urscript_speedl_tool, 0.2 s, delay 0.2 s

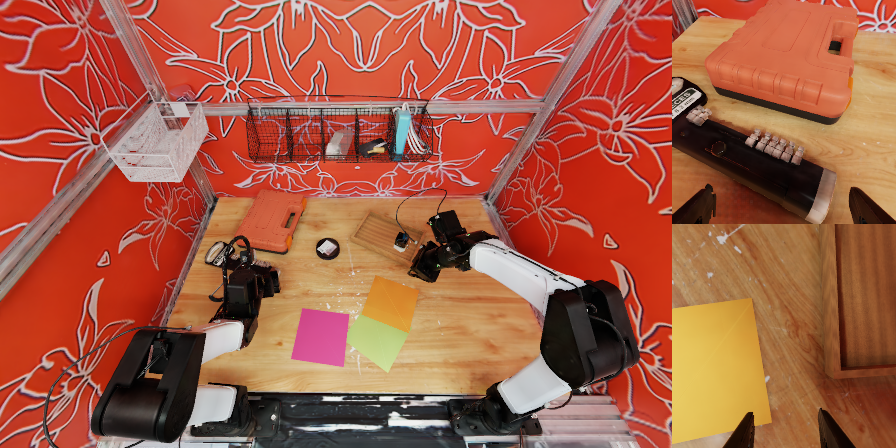R 228 694 416, -32 90 30, 53 -9 84, 39. L -240 713 413, -10 47 88, 99 -2 12, 87. Camera 790, -1 76 65, 100 1 0

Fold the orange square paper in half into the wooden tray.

speedl(in_tool([0.005, -0.015, 0.054, 0.09, -0.07, -0.09]), a=5) # right
rq_move(149) # right
speedl(in_tool([0.000, 0.000, 0.000, 0.00, 0.00, 0.00]), a=5) # left
rq_move(0) # left
